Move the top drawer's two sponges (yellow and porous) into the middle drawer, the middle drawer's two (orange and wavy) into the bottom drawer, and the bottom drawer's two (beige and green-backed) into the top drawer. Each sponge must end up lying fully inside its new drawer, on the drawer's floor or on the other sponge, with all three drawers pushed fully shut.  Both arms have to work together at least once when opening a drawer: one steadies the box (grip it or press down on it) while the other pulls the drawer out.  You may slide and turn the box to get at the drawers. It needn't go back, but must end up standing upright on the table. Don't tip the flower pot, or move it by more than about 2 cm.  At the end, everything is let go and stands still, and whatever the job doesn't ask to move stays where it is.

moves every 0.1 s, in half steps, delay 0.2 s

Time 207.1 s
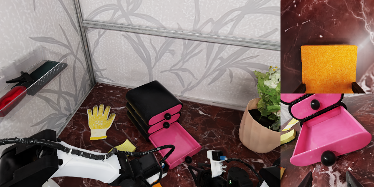C542 R555681341449533580585535539051 L506685324530594516545501411056

L498402592501494502500
L521442579
L541476561496504507500
L555498546495506506500
L543500533
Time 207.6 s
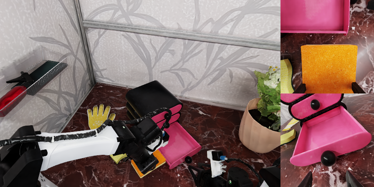C542 R555681341449533580585535539051 L510668343531593521553502415056

L553492539
L560486547
L572486560
L556490548
L551492546
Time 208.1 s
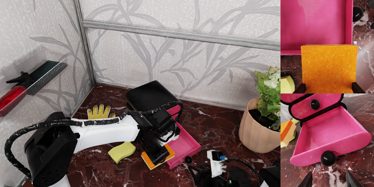C542 R555681341449533580585535539051 L521669351529594518550501414056

L554492549
L569492559
L553494547
L548506542
L548516542
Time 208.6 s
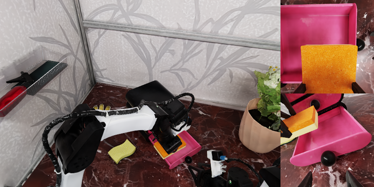C542 R555681341449533580585535540051 L534669361530594519551501414056

L543516541
L527536528
L508544512
L507544510
L507548508
